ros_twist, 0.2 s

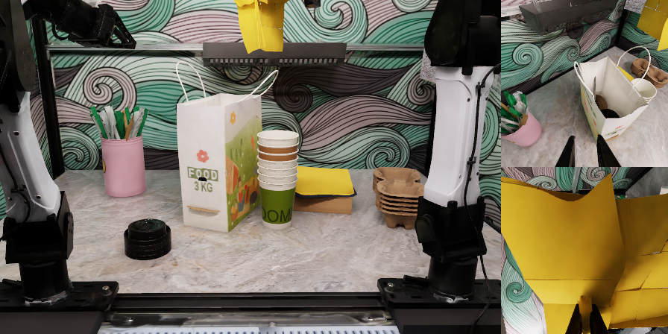R 344 -44 488, 38 90 -23, -12 -20 -97, 9. L 300 233 390, 69 -59 -42, -65 -76 2, 22. Camera -586 6 403, 96 -1 -28, -1 -100 0

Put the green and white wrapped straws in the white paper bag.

right_twist: {linear: {x: 0.029, y: 0.105, z: 0.000}, angular: {x: 0.00, y: -0.01, z: -0.03}}
right_gripper: {position: 0.000}
left_twist: {linear: {x: -0.003, y: -0.006, z: 0.005}, angular: {x: -0.03, y: -0.02, z: -0.02}}
left_gripper: {position: 0.022}
